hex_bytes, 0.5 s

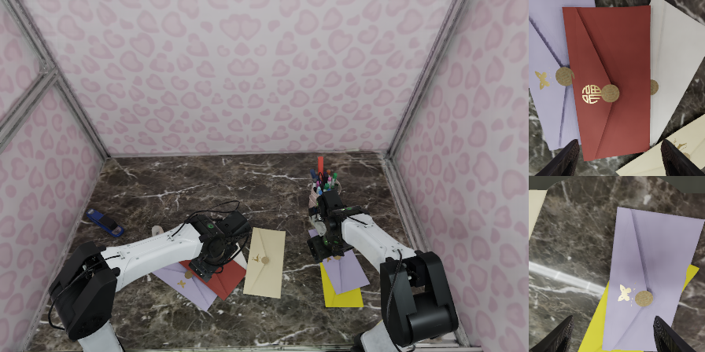R 182 847 399, -2 99 15, 92 -4 38, 76. L -147 830 361, -13 97 23, 65 -9 76, 76. Camera 917, 0 78 63, 100 0 0

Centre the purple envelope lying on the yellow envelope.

80080080080080080026181F77F86F83A8257D926A
